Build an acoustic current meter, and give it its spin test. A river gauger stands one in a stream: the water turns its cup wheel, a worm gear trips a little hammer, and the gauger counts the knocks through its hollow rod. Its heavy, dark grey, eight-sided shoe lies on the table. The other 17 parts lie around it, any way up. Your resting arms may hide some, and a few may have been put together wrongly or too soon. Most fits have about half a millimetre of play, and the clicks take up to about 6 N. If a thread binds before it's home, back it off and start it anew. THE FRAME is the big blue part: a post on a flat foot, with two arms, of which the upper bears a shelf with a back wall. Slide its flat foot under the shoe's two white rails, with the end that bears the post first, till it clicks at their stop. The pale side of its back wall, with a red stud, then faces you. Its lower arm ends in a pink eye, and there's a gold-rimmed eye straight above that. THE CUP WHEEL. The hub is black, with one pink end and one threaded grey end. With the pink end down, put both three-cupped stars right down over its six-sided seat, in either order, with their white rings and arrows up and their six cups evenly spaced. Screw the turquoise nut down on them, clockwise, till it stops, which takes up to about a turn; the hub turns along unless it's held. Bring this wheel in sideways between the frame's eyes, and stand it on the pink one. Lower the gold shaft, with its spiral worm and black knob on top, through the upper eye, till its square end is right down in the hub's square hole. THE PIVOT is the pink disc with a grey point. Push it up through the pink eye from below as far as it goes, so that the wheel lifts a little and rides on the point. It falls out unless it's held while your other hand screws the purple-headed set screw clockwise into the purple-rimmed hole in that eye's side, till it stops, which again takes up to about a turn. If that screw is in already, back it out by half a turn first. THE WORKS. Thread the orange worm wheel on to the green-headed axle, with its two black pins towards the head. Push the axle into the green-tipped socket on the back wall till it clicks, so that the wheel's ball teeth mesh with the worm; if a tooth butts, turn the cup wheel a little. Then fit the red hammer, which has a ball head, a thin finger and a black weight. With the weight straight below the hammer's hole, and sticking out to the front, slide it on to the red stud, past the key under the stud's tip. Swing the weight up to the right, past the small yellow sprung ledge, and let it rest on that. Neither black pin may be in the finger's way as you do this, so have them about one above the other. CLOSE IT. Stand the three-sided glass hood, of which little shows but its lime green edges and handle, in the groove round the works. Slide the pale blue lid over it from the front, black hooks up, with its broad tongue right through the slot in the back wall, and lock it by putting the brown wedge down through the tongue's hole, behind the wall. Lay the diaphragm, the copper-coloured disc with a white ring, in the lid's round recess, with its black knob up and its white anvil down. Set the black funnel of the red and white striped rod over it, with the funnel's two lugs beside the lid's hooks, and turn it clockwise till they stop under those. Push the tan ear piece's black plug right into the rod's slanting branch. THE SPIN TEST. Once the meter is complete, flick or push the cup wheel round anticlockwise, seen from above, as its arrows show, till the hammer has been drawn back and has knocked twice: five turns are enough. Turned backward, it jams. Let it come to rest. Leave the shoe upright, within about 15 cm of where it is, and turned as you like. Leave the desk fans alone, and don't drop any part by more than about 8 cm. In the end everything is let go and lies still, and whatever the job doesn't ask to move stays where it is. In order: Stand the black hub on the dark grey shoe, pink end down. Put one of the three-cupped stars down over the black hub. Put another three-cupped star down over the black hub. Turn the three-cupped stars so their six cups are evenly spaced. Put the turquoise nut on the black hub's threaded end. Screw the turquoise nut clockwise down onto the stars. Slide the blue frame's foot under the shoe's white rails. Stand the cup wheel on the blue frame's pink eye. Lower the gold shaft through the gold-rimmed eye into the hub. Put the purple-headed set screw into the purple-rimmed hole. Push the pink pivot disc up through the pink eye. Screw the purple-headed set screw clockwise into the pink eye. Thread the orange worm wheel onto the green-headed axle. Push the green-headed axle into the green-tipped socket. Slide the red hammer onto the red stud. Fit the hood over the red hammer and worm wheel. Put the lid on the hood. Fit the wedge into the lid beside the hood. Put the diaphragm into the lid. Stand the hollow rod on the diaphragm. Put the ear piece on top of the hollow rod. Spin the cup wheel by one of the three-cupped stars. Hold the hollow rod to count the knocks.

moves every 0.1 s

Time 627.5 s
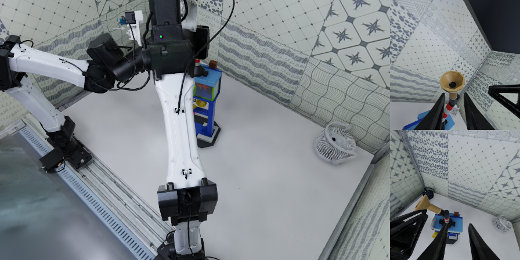C552 R507594402537536586593490464034 L493604417582466546521443420032

L496514493501501503500
L495515493501501504500
L497513493501501503500
L500511495501501503500
L502512496501500503500
